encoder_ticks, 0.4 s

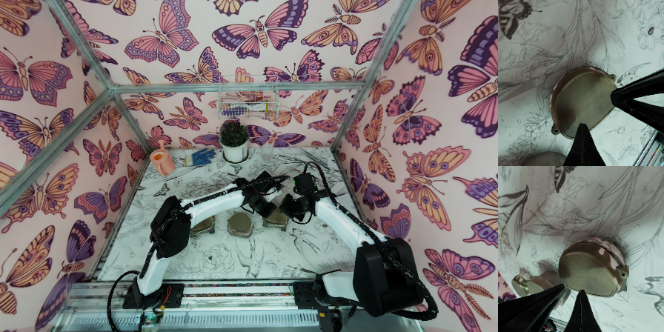R joints 12 81 51 -40 -20 46, 282 -188 90, 25 39 -88, -45 -76 -47, 0. L joints -52 127 105 -46 14 -10, 282 -133 76, 2 -45 -89, -71 -63 30, 0. Camera -49 -48 798, 64 0 -77, -1 -100 -1
2181,2969,2627,1598,1826,2567,0,1452,3488,3237,1530,2212,1938,0

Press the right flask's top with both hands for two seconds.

2173,2996,2613,1619,1816,2555,0,1449,3503,3249,1549,2211,1934,0
